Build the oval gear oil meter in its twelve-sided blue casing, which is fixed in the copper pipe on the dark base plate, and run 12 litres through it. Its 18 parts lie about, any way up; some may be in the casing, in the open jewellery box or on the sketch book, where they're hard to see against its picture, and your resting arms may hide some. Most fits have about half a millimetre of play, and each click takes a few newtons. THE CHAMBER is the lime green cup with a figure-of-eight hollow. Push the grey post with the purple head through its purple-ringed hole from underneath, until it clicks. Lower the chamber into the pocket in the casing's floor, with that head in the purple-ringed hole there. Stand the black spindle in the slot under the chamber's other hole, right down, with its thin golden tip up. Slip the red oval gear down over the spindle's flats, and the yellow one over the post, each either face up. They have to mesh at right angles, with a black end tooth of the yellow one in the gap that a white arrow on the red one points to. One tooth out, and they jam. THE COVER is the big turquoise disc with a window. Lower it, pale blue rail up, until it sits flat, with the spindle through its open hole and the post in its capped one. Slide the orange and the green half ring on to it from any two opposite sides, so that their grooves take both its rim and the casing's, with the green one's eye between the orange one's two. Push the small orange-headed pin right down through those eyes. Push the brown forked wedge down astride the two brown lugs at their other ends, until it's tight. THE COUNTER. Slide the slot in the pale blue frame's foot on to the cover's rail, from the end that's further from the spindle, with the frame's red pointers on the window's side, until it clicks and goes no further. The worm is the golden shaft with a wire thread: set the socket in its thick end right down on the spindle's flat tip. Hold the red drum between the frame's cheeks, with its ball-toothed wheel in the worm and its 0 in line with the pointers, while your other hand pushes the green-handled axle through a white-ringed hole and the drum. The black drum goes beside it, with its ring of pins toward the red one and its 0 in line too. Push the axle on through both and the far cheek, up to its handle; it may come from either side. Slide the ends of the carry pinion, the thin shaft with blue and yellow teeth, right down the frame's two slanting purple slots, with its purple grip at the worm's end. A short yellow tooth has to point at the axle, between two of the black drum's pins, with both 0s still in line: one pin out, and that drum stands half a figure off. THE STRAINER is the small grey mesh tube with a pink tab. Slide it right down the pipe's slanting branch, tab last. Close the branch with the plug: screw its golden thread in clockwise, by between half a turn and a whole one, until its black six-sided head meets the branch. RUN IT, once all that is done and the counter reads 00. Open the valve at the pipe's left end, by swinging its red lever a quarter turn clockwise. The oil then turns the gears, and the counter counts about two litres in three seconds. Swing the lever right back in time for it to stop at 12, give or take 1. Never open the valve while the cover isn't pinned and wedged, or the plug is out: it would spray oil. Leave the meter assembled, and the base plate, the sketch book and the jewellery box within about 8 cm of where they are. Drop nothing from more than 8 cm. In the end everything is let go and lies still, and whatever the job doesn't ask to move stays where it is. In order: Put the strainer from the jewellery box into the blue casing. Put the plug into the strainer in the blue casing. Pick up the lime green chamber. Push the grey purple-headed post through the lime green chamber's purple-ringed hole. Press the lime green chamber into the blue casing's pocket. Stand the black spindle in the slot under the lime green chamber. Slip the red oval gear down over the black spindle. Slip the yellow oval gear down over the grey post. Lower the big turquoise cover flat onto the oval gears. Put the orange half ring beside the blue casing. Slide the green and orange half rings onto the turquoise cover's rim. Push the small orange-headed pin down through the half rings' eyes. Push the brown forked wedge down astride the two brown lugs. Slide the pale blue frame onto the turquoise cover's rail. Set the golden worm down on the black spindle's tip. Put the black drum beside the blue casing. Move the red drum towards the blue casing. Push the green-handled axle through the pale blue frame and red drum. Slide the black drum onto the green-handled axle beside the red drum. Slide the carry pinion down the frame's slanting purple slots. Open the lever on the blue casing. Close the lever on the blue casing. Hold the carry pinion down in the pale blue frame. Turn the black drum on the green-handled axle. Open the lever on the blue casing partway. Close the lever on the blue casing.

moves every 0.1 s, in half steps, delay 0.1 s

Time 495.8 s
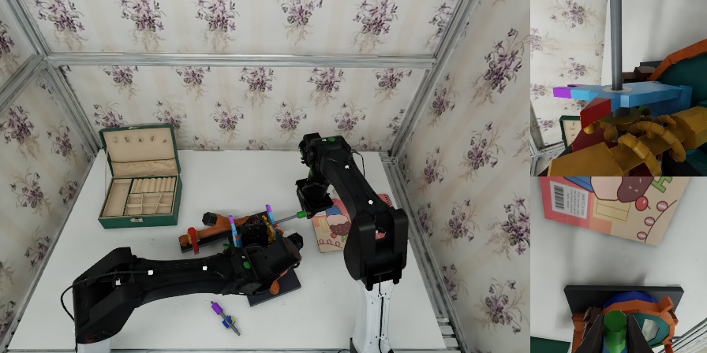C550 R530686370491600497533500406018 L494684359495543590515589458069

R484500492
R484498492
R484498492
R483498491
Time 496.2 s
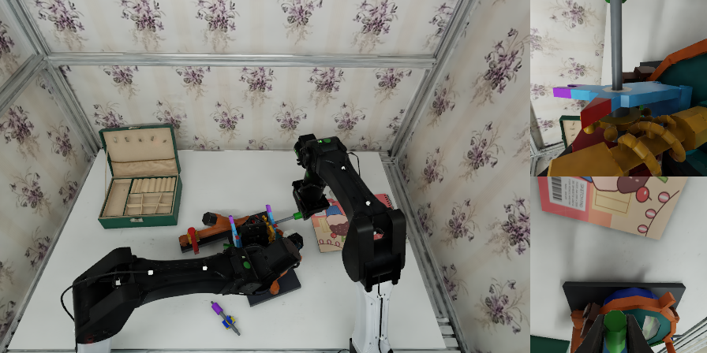C550 R528686369491600497533500406018 L494684359495543590515589458069

R488498494
R492498496
R498498497
hold
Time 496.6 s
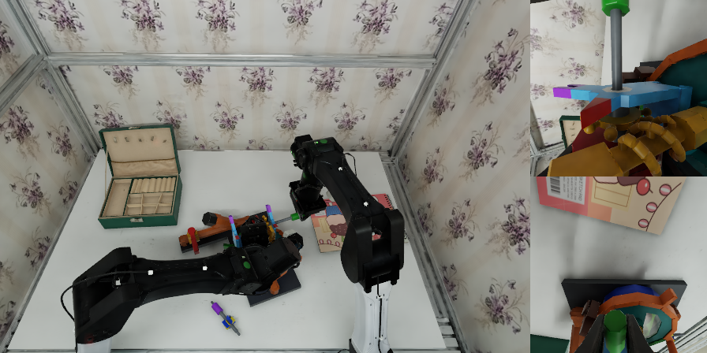C550 R526686369491600497533500406018 L494684359495543590515589458069

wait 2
L500500500500500500515
L500500500500500500515
L500500500500500500514
hold
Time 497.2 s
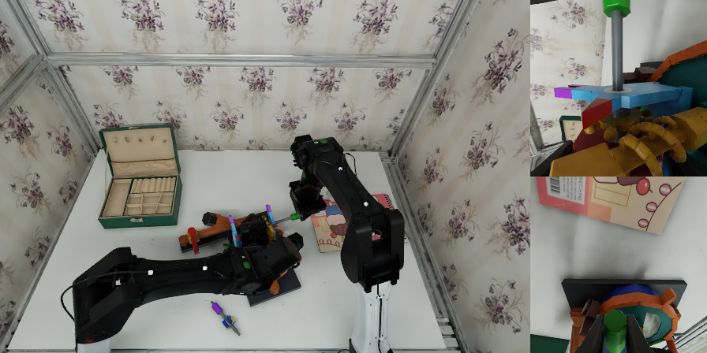C550 R526686369491600497533500406018 L494684359495543590515589458082

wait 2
L499494483
L503488468
L501480453
L502474445
L498468443500500500500
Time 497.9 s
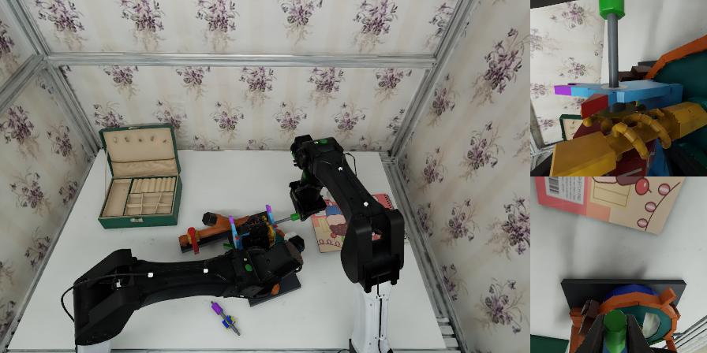C550 R526686369491600497533500406018 L495684355495544590514589457083

L492462445
L470458439485500494500
L452456429473500488500
L452460441473500488500
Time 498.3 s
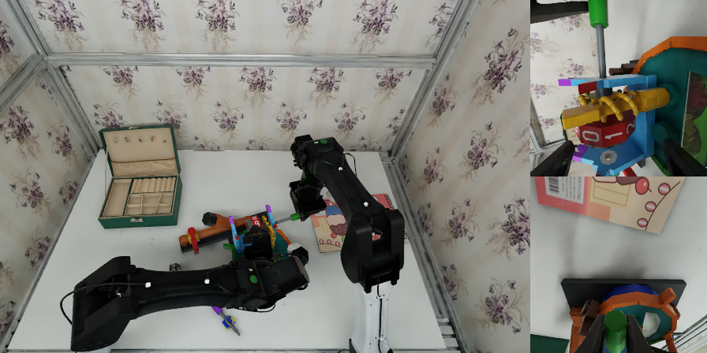C550 R526686369491600497533500406018 L495682347496547588513588454083

L438476447470502488500
L425502450468502492500
L410518446465504494500
L402524450463504496506
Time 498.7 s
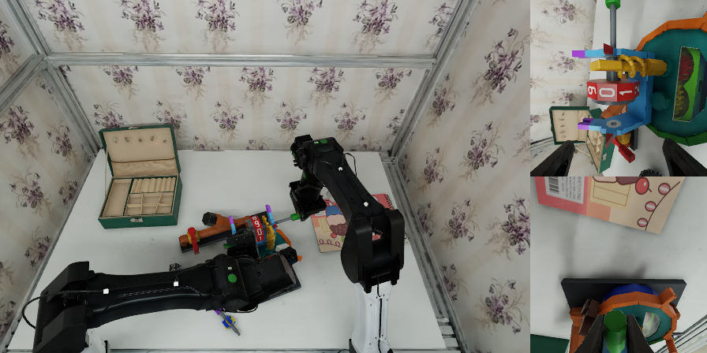C550 R526686369491600497533500406018 L487677341500556583520581445083

L401526458465504494506
L402528462467504493500
L403534464468506495500
L406538464468508495500
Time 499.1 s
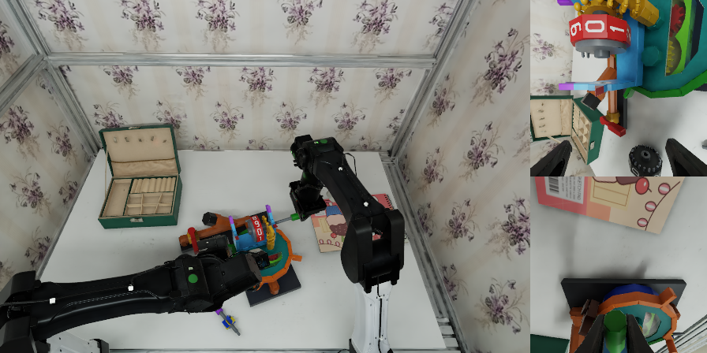C550 R526686369491600497533500406018 L472678336503567574524572434088

L410540466468510497500
L414544468466512496500
L418546470468512495500
L418550470468514495500
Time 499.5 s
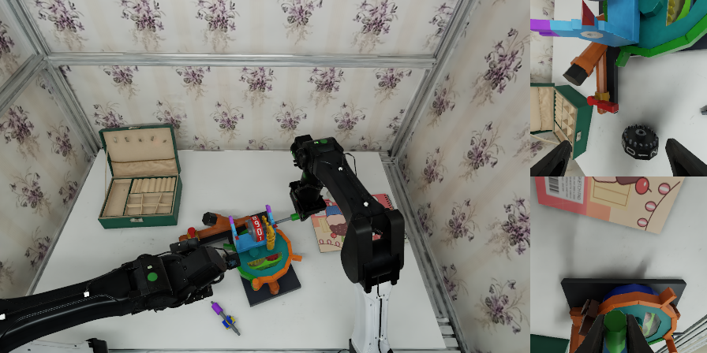C550 R526686369491600497533500406018 L457682334505576565527562426088

L431554473467514493500
L446552476467516493500
L461550477468518492500
L474546477473518491500
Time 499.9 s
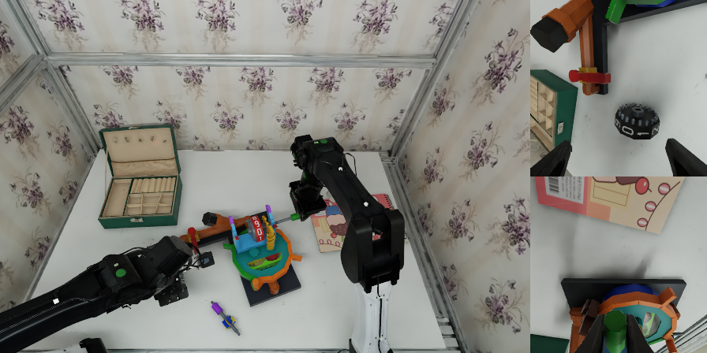C550 R526686369491600497533500406018 L444689334506584554530550419088

L481538476478518492500
L496526478485516491500
L502524480487516493500
L505524483485514491500
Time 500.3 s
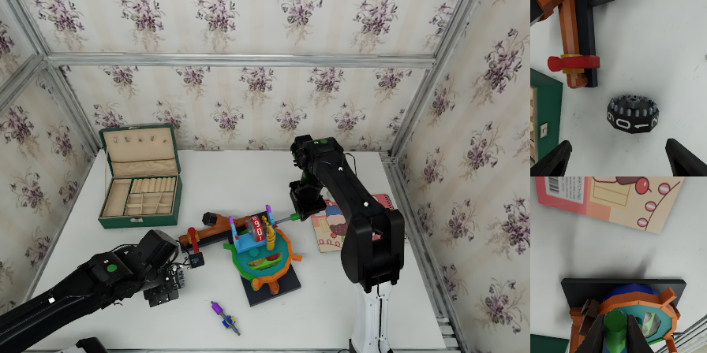C550 R526686369491600497533500406018 L439693333509588546528542414088

L502528486484510492500
L502532486484510492500
L503534485483510495500
L502534483483510495500
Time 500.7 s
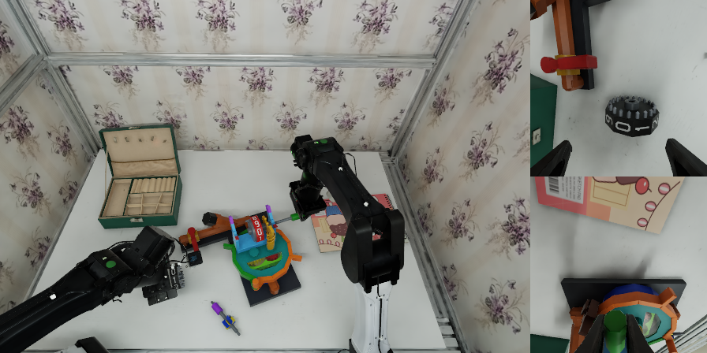C550 R526686369491599497533500406018 L438695334512590543529538412088

L503530485485510494500
L504524482488510494500
L505520481491508495500
L507516479492508496500
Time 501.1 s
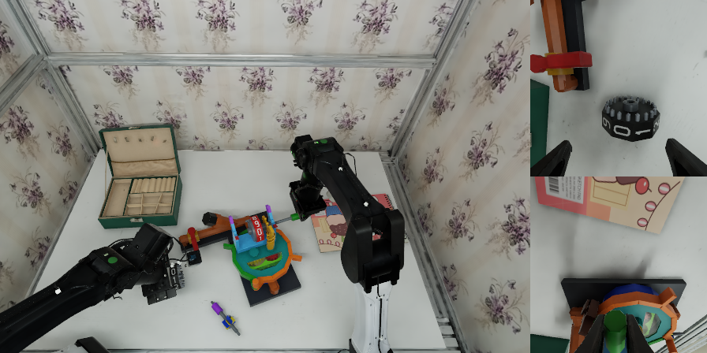C550 R526686369491599497533500406018 L438697335514591539528535410088

L507516479492508496500
L505516481492508496500
L505516481492506496500
L504512482493506498500
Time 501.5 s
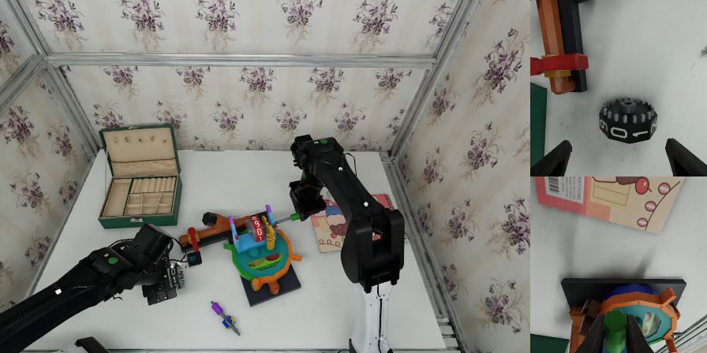C550 R526686369491599497533500406018 L438698334515591538527533410088

L503506490
L502500493
L499500496
hold
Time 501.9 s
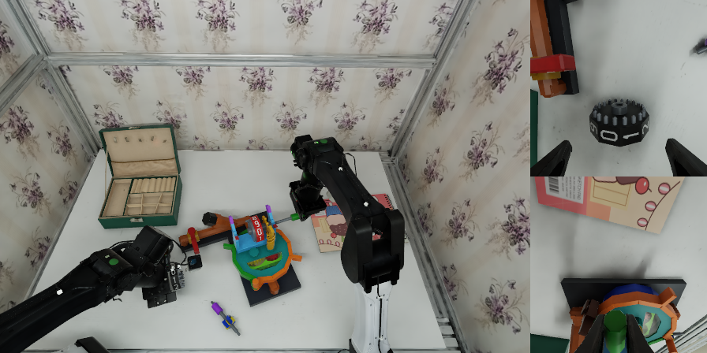C550 R526686369491599497533500406018 L439699333517592535525531408088

hold
hold
hold
hold
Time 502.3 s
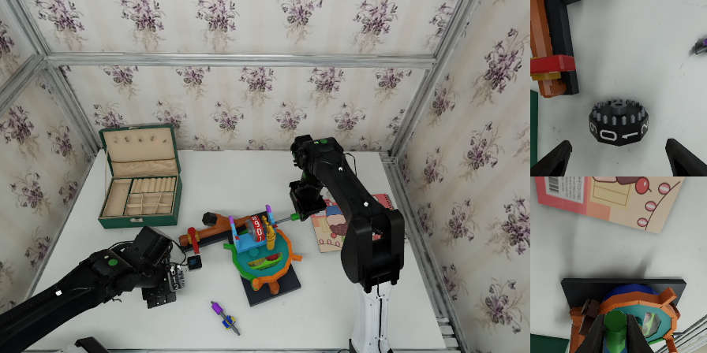C550 R526686369491599497533500406018 L439699332517592536525531408088

hold
L502516506
L506530511
L507528512
L509528518
L512522521
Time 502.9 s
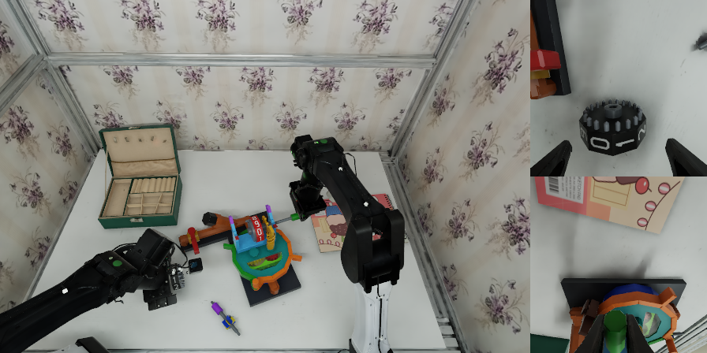C550 R526686369491599497533500406018 L439703332516593534525529408088

L512522521
L510522520
L509518521
L509516521
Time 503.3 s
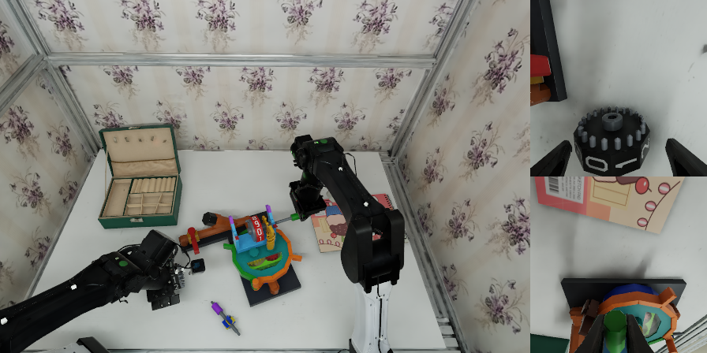C550 R526686369491599497533500406018 L440706333516593534525530408088

L508512517
L507512515
L507514515
L504512512
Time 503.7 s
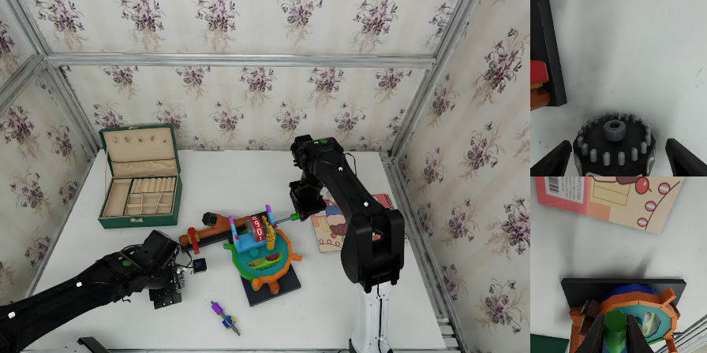C550 R526686369491599497533500406018 L440708335516592535525530408088

L503510510
L503504510
L505502509
L503504508
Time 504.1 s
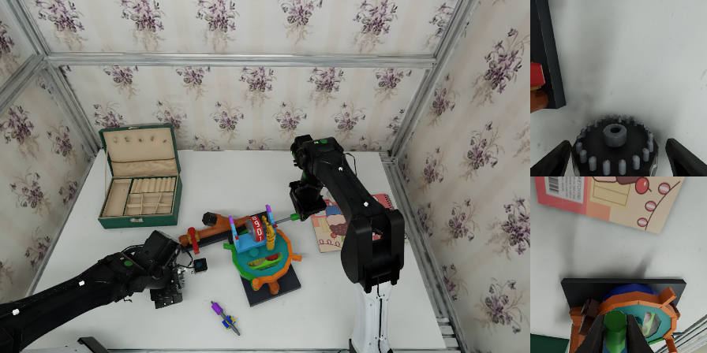C550 R526686369491599497533500406018 L440709335517592535525530408088

L503504508
L502504506
L501502504
hold
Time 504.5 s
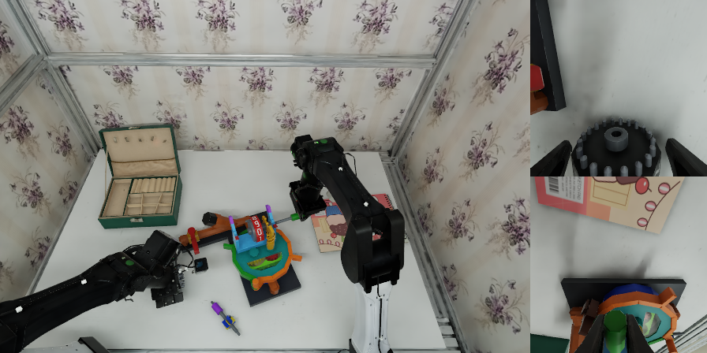C550 R526686369491599497533500406018 L441709336517592535525531408088

hold
hold
hold
L500500500500500500479
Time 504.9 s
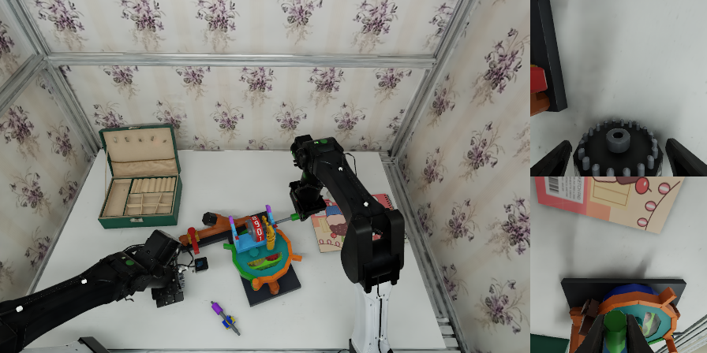C550 R526686369491599497533500406018 L441709336517592536525531408088

L500500500500500500479
L500500500500500500489
hold
hold
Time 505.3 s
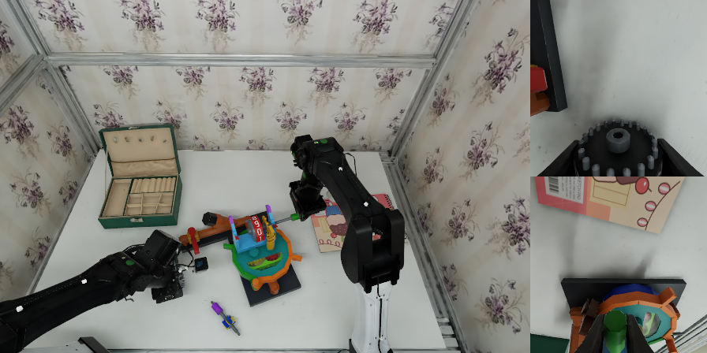C550 R526686369491599497533500406018 L441709336517592536525531408069

hold
L500500500500500500460
L500500500500500500460
L500500500500500500460
hold
